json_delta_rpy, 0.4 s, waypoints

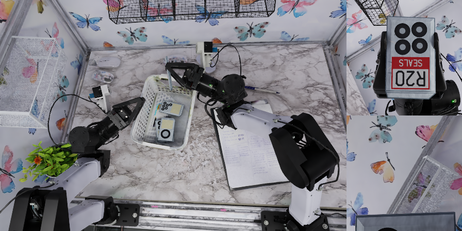R 397 82 318, 30 89 33, 50 15 -86, 57. L 308 173 278, 61 -77 21, -48 -15 86, 85. Camera 0 -5 854, 41 12 -90, 5 -99 -11

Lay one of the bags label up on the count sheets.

{"right": {"position": {"x": 1.1, "y": 1.1, "z": -4.3}, "rotation": {"roll": -0.3, "pitch": 0.7, "yaw": 0.1}, "grip": 0.48}, "left": {"position": {"x": 37.6, "y": -48.7, "z": 1.4}, "rotation": {"roll": 0.6, "pitch": 1.6, "yaw": 1.2}, "grip": 0.92}}
